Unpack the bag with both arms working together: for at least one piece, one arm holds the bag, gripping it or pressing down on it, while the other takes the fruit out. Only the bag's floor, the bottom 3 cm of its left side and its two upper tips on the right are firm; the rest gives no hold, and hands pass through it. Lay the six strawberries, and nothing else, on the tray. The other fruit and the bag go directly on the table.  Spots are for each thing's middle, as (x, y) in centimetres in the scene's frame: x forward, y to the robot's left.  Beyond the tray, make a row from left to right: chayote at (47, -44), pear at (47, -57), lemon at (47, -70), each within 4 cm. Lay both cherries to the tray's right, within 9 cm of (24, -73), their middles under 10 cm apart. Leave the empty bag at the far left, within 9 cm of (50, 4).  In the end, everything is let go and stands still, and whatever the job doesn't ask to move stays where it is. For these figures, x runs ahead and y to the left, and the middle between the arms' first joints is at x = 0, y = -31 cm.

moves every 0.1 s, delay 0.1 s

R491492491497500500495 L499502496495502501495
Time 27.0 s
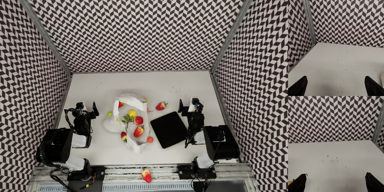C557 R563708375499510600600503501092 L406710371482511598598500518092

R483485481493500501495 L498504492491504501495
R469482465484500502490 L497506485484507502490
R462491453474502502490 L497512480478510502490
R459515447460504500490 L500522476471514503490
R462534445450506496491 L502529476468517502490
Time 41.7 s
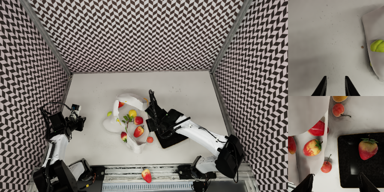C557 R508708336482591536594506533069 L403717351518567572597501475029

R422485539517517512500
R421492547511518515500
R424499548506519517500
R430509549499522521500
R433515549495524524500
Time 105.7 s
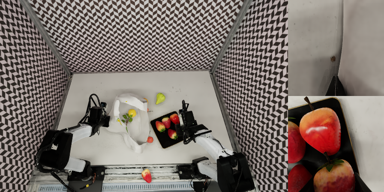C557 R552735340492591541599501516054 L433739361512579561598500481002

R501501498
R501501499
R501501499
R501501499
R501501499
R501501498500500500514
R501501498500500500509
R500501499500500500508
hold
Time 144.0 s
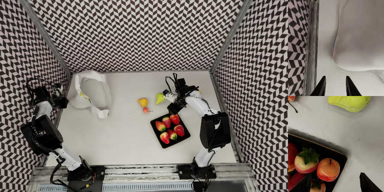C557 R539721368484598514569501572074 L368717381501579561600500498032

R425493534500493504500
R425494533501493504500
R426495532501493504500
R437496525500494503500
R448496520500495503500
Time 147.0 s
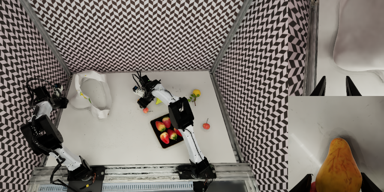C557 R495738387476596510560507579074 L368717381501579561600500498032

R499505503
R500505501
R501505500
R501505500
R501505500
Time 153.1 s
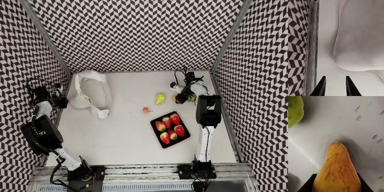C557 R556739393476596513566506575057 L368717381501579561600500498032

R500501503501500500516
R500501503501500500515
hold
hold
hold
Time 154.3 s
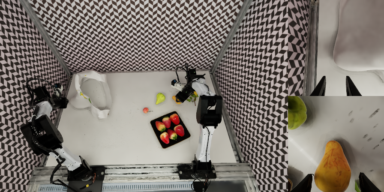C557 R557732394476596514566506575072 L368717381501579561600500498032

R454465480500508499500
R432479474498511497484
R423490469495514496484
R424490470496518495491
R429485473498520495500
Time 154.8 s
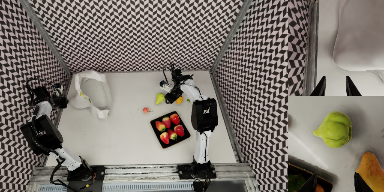C557 R530726383479597509569509571057 L368717381501579561600500498032

R432481475500521494500
R432478476501521494500
R442478482502520494500
R453485486501518495500
R480496492499515495500
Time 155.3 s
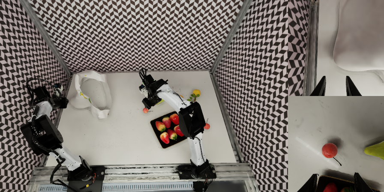C557 R501721373483598511578506562057 L368717381501579561600500498032

R498499497499512495500
R508497502500509495500
R507494504502506497500
R505494505502505498500
R504494505502504498500
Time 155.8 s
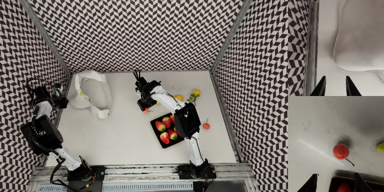C557 R498722370488599509583506555057 L368717381501579561600500498032

R504494504502503498500
R502496504
R502499501
hold
hold
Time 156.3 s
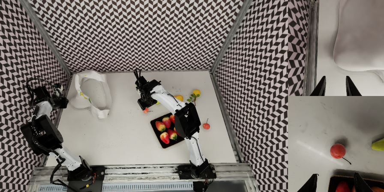C557 R499720371490599511585503553057 L368717381501579561600500498032

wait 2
R499513503
R499526505
R499543506
R499556505
R497550505
R495538506
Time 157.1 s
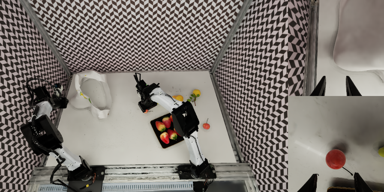C557 R499732371491599509585503552057 L368717381501579561600500498032

R494522507503500503500
R495514505503500503500
R497510503
R499508500
R500508499
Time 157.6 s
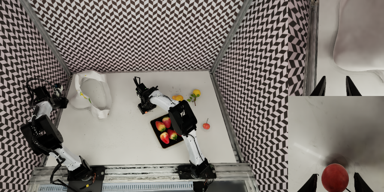C557 R498739373490599512585503552057 L368717381501579561600500498032

R501508498
R501508497
R501508497
R501507497
R500504499
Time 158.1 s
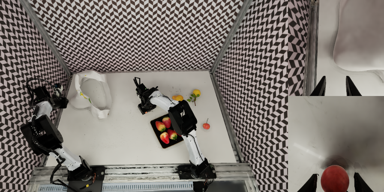C557 R498740373490599511585503552057 L368717381501579561600500498032

R500502499
hold
hold
hold
hold
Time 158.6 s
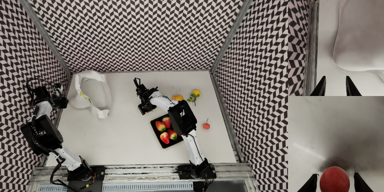C557 R498741373490599511585503552057 L368717381501579561600500498032

R500499500500500500460
R500499500500500500460
R500499500500500500462
R500499500500500500462
R500499500500500500462
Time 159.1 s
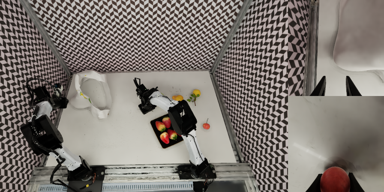C557 R498741373490599511585503552039 L368717381501579561600500498032

R500490500
R500481500501500501490
R501462500
R500443500503500502490
R507435499504500503490
R514435494505499503490
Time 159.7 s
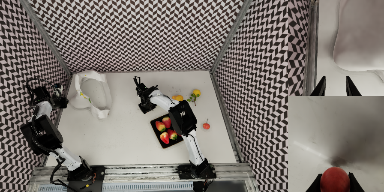C557 R499734373490599511585503552039 L368717381501579561600500498032

R536445484504498502490
R553457476503497501490
R569470469502496500490
R573476469503494500490
R571481469504493501490
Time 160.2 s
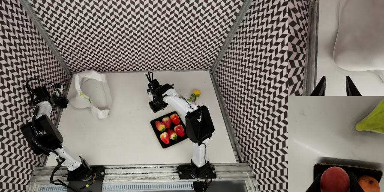C557 R522721363491599511587502550039 L368717381501579561600500498032

R568483470505492501490
R566487471505492502490
R566490470505492501490
R567493470505492501490
R567495469504491500490
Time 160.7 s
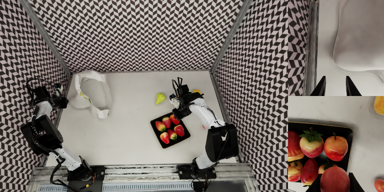C557 R553719350491599512588502548039 L368717381501579561600500498032

R567497469502490500490
R567500468501489500490
R566501467499487501490
R566501467499486501490
R555503472500485501490
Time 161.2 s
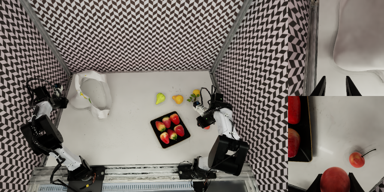C557 R586720339492599512589501546039 L368717381501579561600500498032

R545508476501484501490
R525518487501485502490
R511525495502487502490
R501531500502490501490
R498531503503492501490
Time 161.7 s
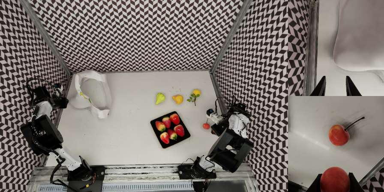C557 R599729331490599508584504554039 L368717381501579561600500498032

R499524506504495500490
R500518508504496499490
R500511508504497499490
R499507506504497500490
R498503504503497500490
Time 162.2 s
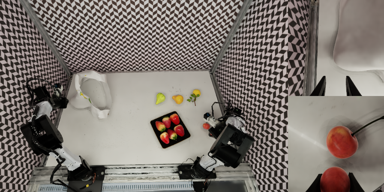C557 R600737332491599510583502556039 L368717381501579561600500498032

R497501503502497501490
R496499502501497501490
R496499501501497502490
R496499501501497502490
R495499501501497502490
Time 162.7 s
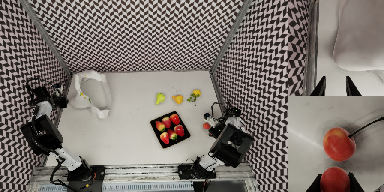C557 R600738332491599511583501556039 L368717381501579561600500498032

R496499501
R497499500
R497499500
R498499499
hold
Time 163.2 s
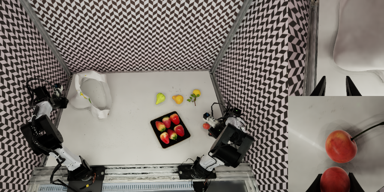C557 R599738333490599512582502558039 L368717381501579561600500498032

hold
hold
hold
hold
hold
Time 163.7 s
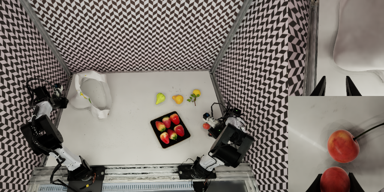C557 R599738332489599511581503558039 L368717381501579561600500498032

R501505501
R501510501
R501512501
R501513500
R501508501500501499516
R502505502501501499516
R502504502501501499515
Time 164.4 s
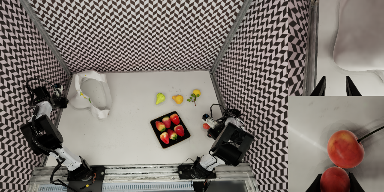C557 R599740332489599511581503558047 L368717381501579561600500498032

R502504501
R501504501
R501503500
R502495501501501499500
R502485501502500498500
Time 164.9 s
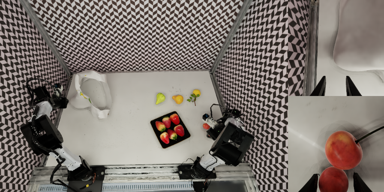C557 R599740332489599512581502558054 L368717381501579561600500498032

R503466500
R504448499502500498500
R499438504504500496500
R489440504505500496500
R468444510506501495500
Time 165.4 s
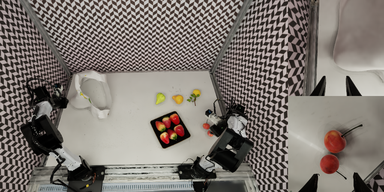C557 R600725335494598518581495558054 L368717381501579561600500498032

R453444518509501494500
R453439526513503496500
R462434529516507499500
R474440526517509501500
R478448523517509501500
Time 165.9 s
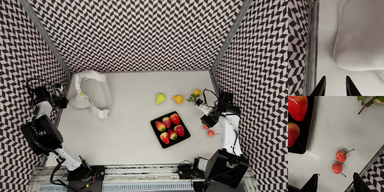C557 R582703345496594533579483559054 L368717381501579561600500498032

R486466512512507501500
R494478506508506500500
R502486504505505499500
R503488503504503499500
R503488503504502498500
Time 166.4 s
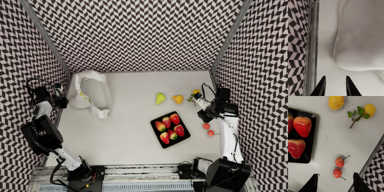C557 R577697347495592540582481555054 L368717381501579561600500498032

R503488503504502498500
R503488503504502498500
R503491502503501498500
R502495501
hold
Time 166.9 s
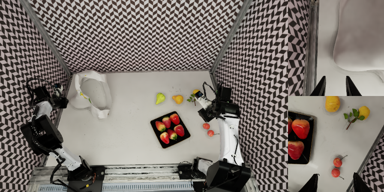C557 R578694348497590543582478552054 L368717381501579561600500498032

hold
hold
hold
hold
hold
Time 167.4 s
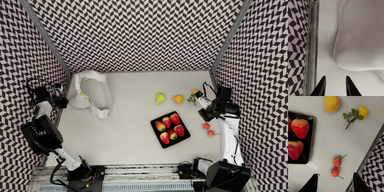C557 R578694348497590543582478552054 L368717381501579561600500498032

hold
hold
hold
hold
hold
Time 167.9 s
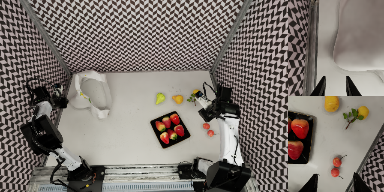C557 R578694348497590543582477552054 L368717381501579561600500498032

hold
hold
hold
hold
hold
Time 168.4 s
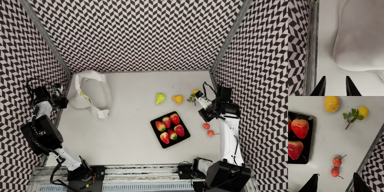C557 R578694348498590543582477552054 L368717381501579561600500498032

done
